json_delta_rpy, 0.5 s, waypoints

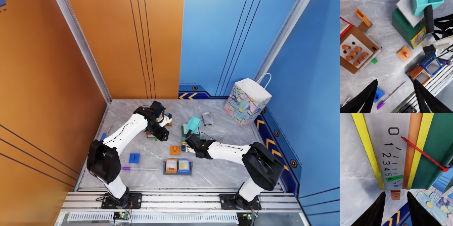R 298 -139 50, 58 -20 -79, 81 4 59, 43. L 305 107 170, 12 -29 -95, -67 -73 14, 72. Camera -124 54 879, 64 1 -76, 1 -100 0

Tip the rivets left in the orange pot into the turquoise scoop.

{"right": {"position": {"x": -17.2, "y": -11.1, "z": 22.1}, "rotation": {"roll": -2.2, "pitch": 0.4, "yaw": -2.1}, "grip": 0.48}, "left": {"position": {"x": -79.4, "y": 29.2, "z": -1.8}, "rotation": {"roll": -16.4, "pitch": -26.8, "yaw": -24.9}, "grip": 0.93}}
